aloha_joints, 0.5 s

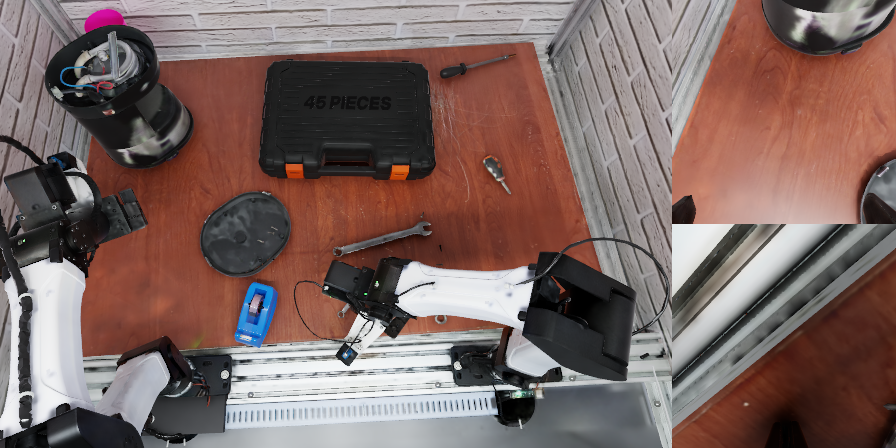R joints 67 95 49 -44 0 -74, 100 -74 15, -1 -1 -100, 64 77 -2, 4. L joints 21 61 48 -42 1 0, 269 404 165, 53 18 -83, 34 -94 1, 94. Camera -21 19 856, 35 -2 -94, -4 -100 1
[0.374, 1.072, 0.845, -0.739, 0.020, 0.002, 1.00, 1.165, 1.663, 0.848, -0.766, 0.005, -1.284, 0.04]

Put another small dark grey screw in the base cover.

[0.374, 1.072, 0.845, -0.739, 0.020, 0.002, 1.00, 1.108, 1.718, 1.172, -0.953, -0.017, -1.132, 0.00]
